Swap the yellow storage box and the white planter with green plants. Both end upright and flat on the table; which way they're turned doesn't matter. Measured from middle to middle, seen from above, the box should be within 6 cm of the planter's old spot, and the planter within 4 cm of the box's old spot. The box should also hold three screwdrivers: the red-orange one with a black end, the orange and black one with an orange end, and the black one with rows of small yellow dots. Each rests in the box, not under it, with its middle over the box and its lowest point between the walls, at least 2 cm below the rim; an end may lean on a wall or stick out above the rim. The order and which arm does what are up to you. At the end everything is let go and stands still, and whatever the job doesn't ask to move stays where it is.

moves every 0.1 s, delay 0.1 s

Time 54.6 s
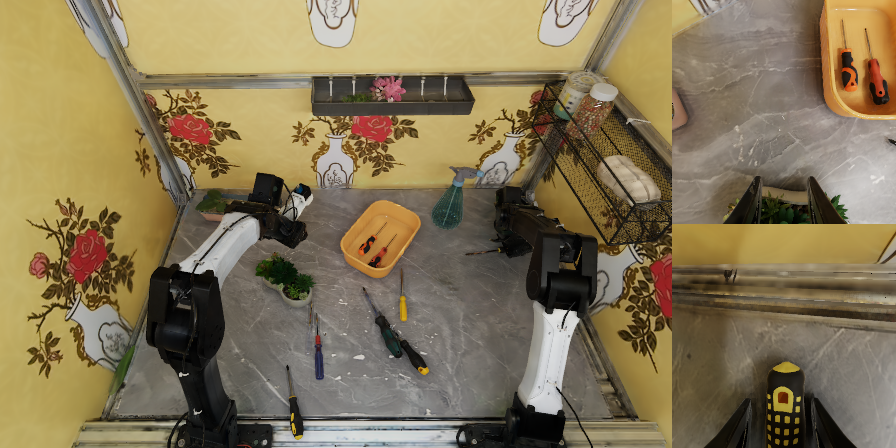C551 R630718405553581523515518403043 L472686394536582545581496442034

hold
hold
hold
hold
R499501500500500501460
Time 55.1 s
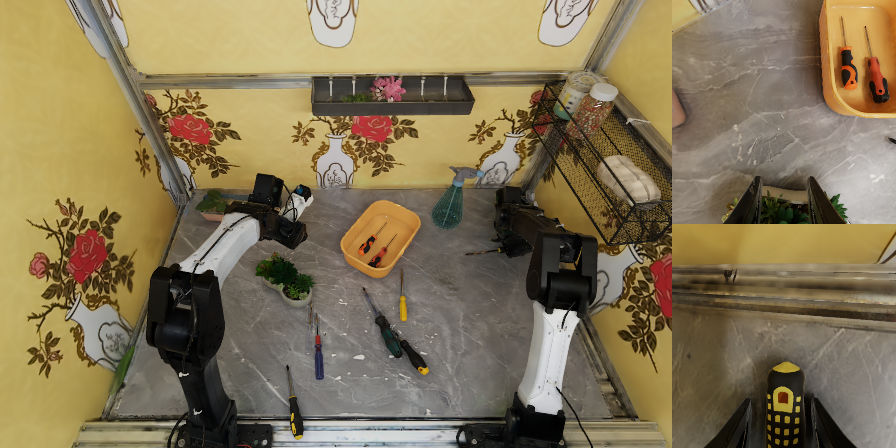C551 R630719405553581523515518403034 L472686394536582544581496442034

R499501500500500501460
R499500500501500500476
R500500499500500500476
R500500499500500500476
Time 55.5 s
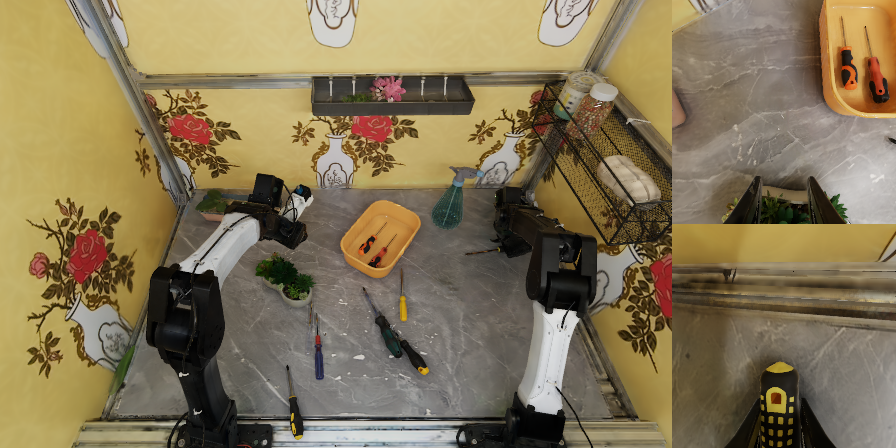C551 R630719405553582523515518403025 L472686394536582544581496442034

R500485497
R501470495
R499458492500497500490
R497445491501495499490
R486439492503491498490
R477435496506488496490
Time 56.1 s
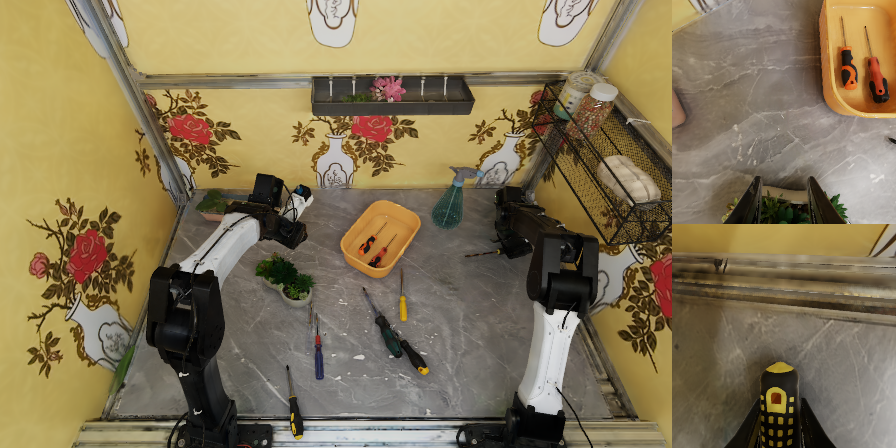C551 R628716402550584521517514402025 L472686394536582544581496442034

R467440498506485495490
R462447499506485495490
R463454499505486496490
R465456499506487496490
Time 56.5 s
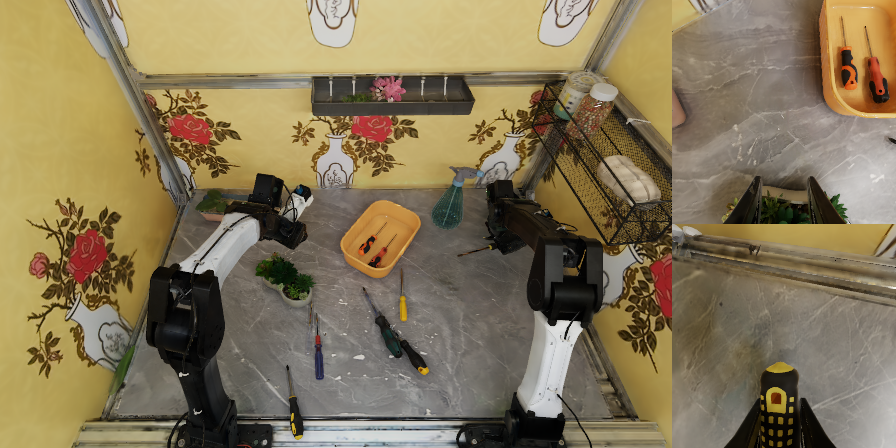C551 R615708401546584529532515406025 L472686394536582544581496442034

R467455500506488496490
R466455500507488496490
R465455501507488496490
R464457501507488497490
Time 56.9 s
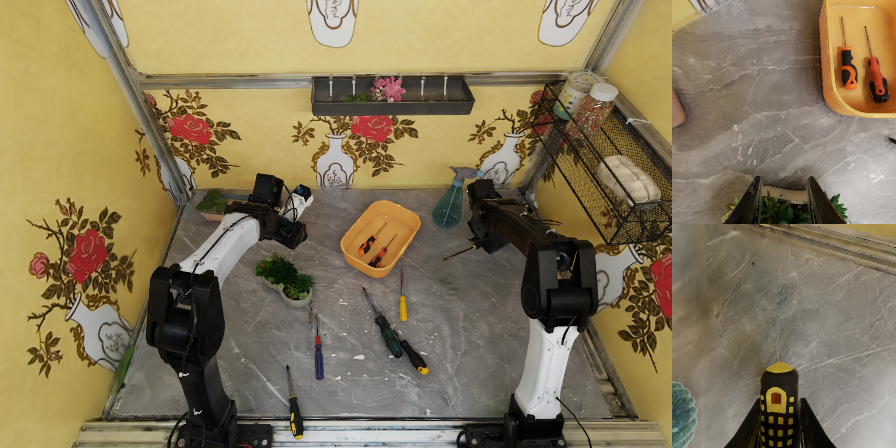C551 R601704402543583535544515411025 L472686394536582544581496442034

R464458503507489497490
R465460504507490497490
R465459505508490497490
R465457508509491497490
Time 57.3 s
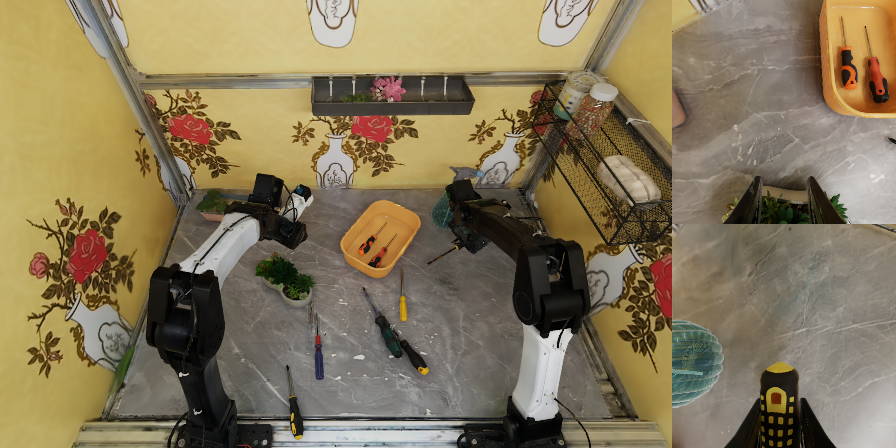C551 R586703401538584540556514418025 L472686394536582544581496442034

R464456512510491497490
R464457515510491497490
R466464517509492497490
R468472518507492496490
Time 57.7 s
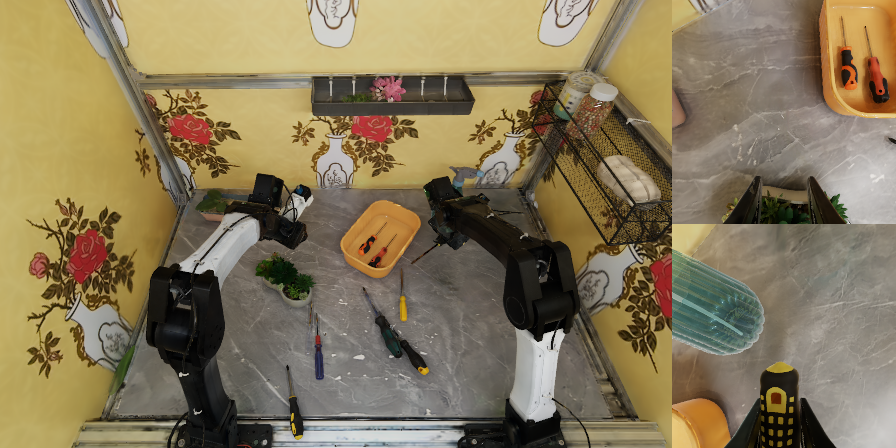C551 R573697405532582548563519425025 L472686394536582544581496442034

R469480519505492495490
R470484519504492495490
R469482519505492496490
R469480520506492496490
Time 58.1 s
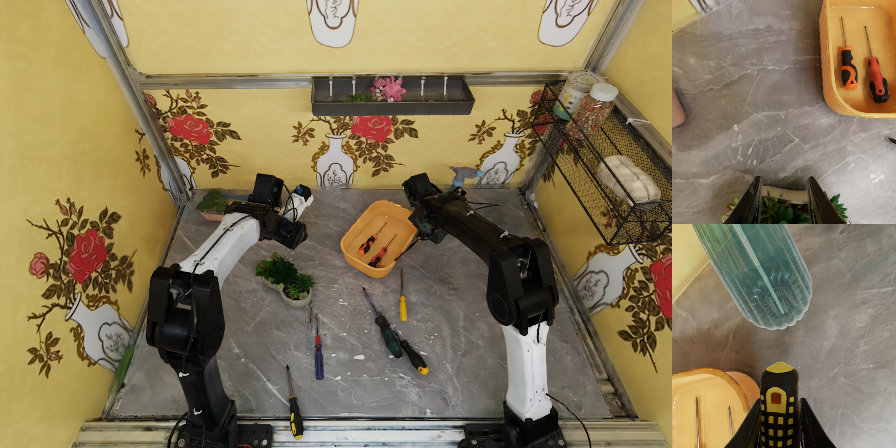C551 R560699410528581551570519431025 L472686394536582544581496442034

R468479520506492496490
R467481521506492496490
R468483521505492497490
R469485520505492497490
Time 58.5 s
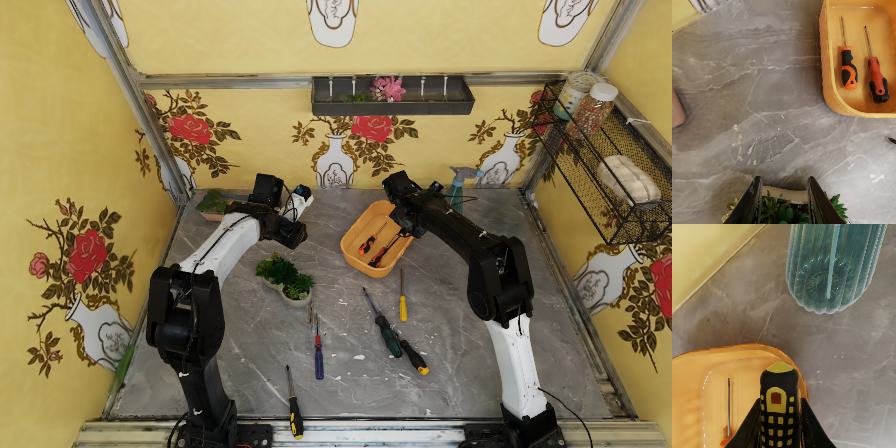C551 R546700417523580555577520439025 L472686394536582544581496442034

R472489518505492497490
R473494517506491497490
R483504512505494497490
R492509510506496498490
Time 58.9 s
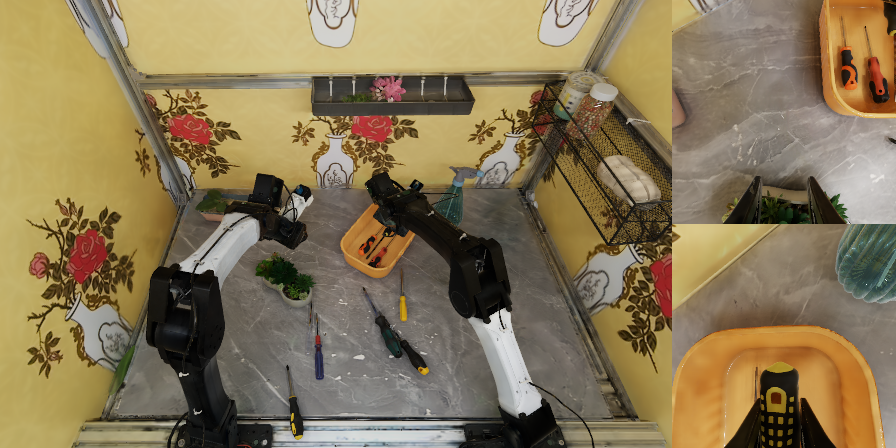C551 R538706419520580556582518445025 L472686394536582544581496442034

R498502510507499499490
R502501510507500499490
R501496512508500500490
R501496512508500500490
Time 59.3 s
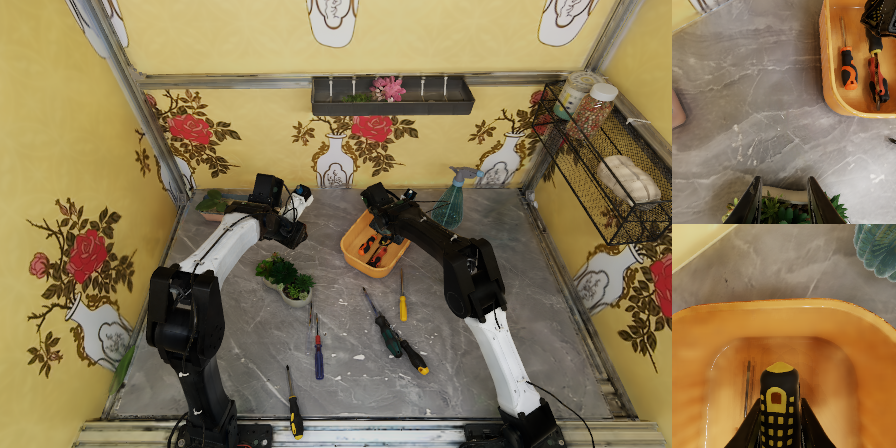C551 R537713419520580556582517446025 L472686394536582544581496442034

R502497510507500500490
R502494510507500499490
R502492510507500499490
R502491510506500499490
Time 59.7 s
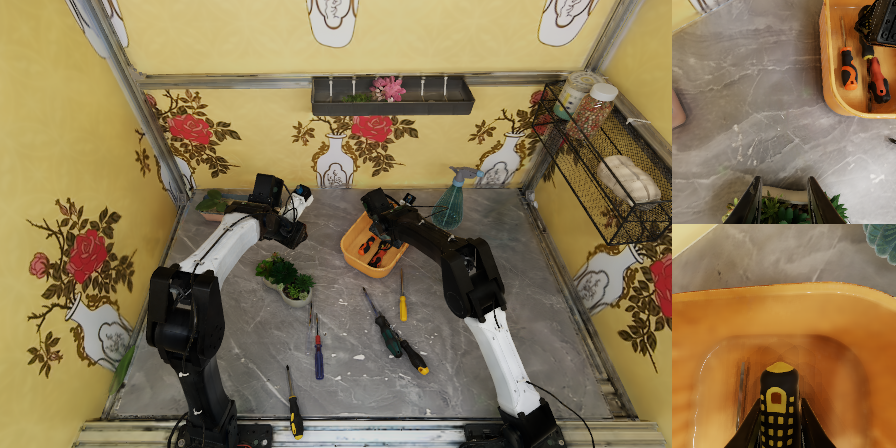C551 R537717419519580557582519446025 L472686394536582544581496442034

R503494508505500499490
R503497507505500498490
R504498507505500498490
R505497506504500498490
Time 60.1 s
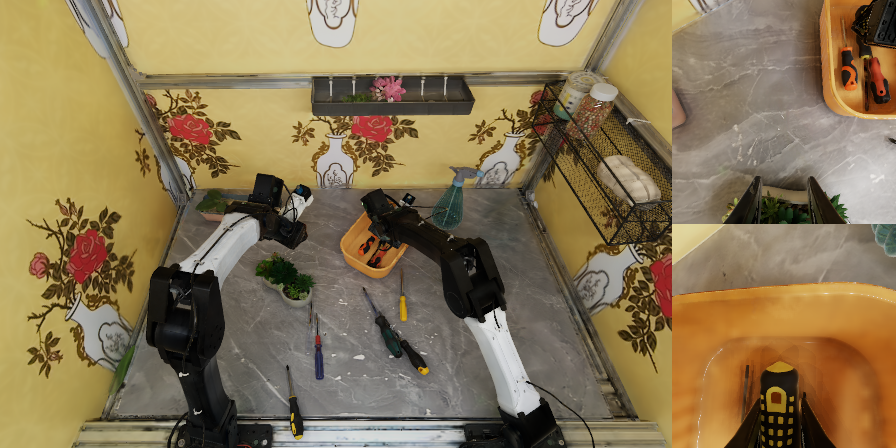C551 R536717420518579559582520447025 L472686394536582544581496442034

R505496505504501498490
R505494505503501497490
R506494505503501497490
R506494505503501497490
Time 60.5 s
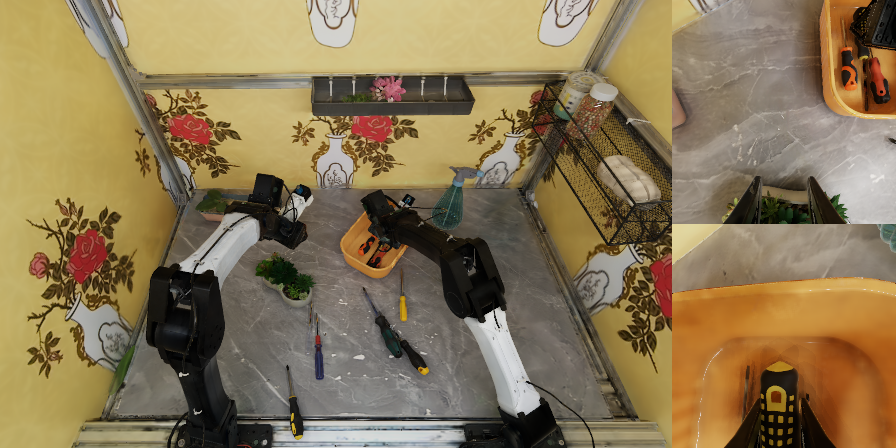C551 R536718420518579559582521447025 L472686394536582544581496442034

R506494505503501497490
R506494505503501497490
R505494504503501497490
R505495504503501497490
R505495503502501498490
R503497502
